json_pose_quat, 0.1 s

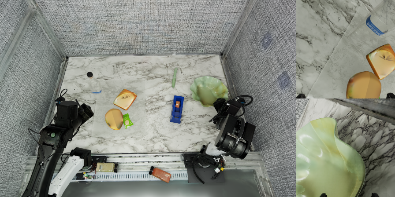R 316 -449 55, 82 -22 -53, -56 -53 -64, 44. L 195 294 206, 69 4 -73, 46 -80 39, 83. Camera -167 -19 965, 50 0 -87, -2 -100 -1
{"right": {"position": [0.316, -0.449, 0.055], "rotation": [0.143, -0.741, 0.464, -0.463], "gripper": 0.044}, "left": {"position": [0.195, 0.294, 0.206], "rotation": [0.100, 0.879, 0.302, 0.356], "gripper": 0.083}}

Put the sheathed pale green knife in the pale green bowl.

{"right": {"position": [0.294, -0.437, 0.101], "rotation": [0.135, -0.748, 0.460, -0.459]}, "left": {"position": [0.187, 0.256, 0.195], "rotation": [0.072, 0.871, 0.298, 0.385], "gripper": 0.084}}
